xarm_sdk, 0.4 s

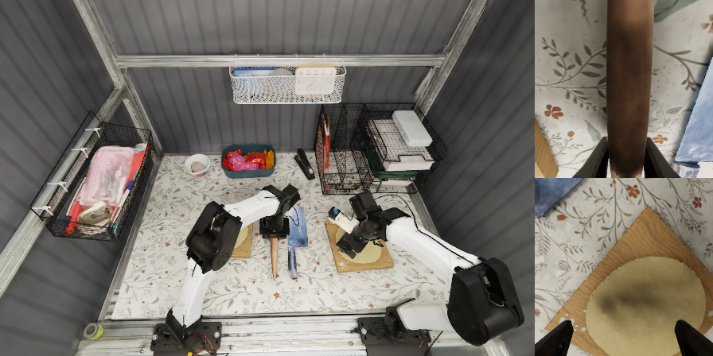R 262 -220 79, 26 9 -96, 70 -70 13, 88. L 302 37 22, -3 2 -100, -3 -100 -1, 28. Camera -117 65 882, 63 -1 -77, -2 -100 -1
right.set_servo_cartesian([261.6, -220.4, 79.0, 172.4, -14.2, 47.0])
right.set_gripper_position(850)
left.set_servo_cartesian([302.3, 36.7, 22.1, -179.2, 1.6, -1.7])
left.set_gripper_position(267)

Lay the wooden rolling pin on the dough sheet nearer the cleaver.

right.set_servo_cartesian([261.5, -220.4, 79.0, 172.5, -14.2, 47.0])
left.set_servo_cartesian([302.6, 65.3, 74.0, -178.3, -0.7, -16.8])
left.set_gripper_position(157)
